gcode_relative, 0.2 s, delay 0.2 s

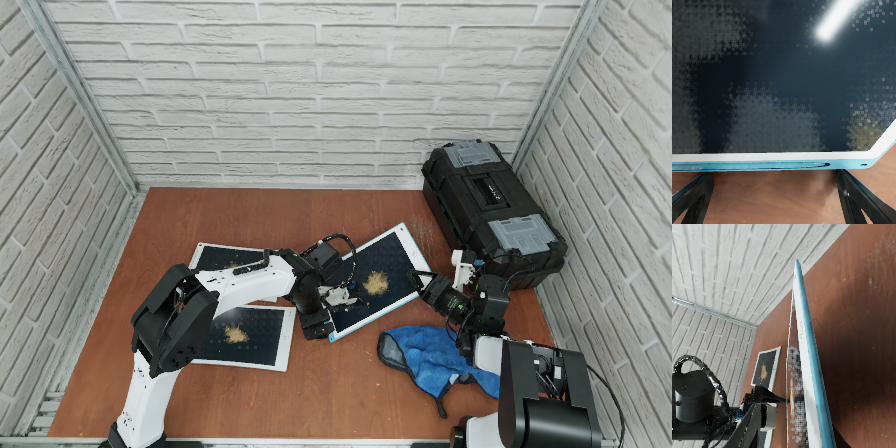R 342 -235 130, 74 64 -22, 15 -47 -87, 36. L 299 -13 14, 5 -17 -98, -95 -30 0, 89. Camera -122 -52 885, 63 0 -77, 0 -100 1

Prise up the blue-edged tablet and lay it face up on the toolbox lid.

T1 G91 G1 X1.0 Y-0.9 Z0.9 A-0.1 B-0.6 C-0.5 S0.0
T2 G91 G1 X0.0 Y0.0 Z0.0 A0.0 B0.0 C0.0 S89.6
